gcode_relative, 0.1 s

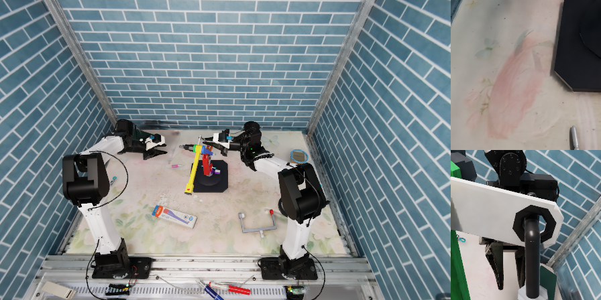R 391 7 283, 10 99 1, 83 -9 54, 10. L 471 220 141, 35 -77 -54, -92 -19 -34, 34. Camera -151 -63 861, 65 -1 -76, 0 -100 1

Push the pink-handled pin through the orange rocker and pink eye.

T1 G91 G1 X0.0 Y0.0 Z0.0 A0.0 B0.0 C0.0 S0.0
T2 G91 G1 X1.9 Y4.4 Z-10.0 A0.3 B1.5 C0.7 S34.4
